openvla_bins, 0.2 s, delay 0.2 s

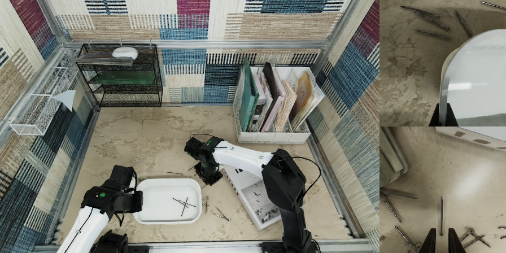R 73 228 894, 1 63 78, 62 61 -50, 17. L -196 281 779, 14 37 92, 99 -11 -11, 4. Camera 886, 0 -62 -78

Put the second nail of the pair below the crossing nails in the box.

127 132 133 128 128 128 48 128 128 128 128 128 128 0
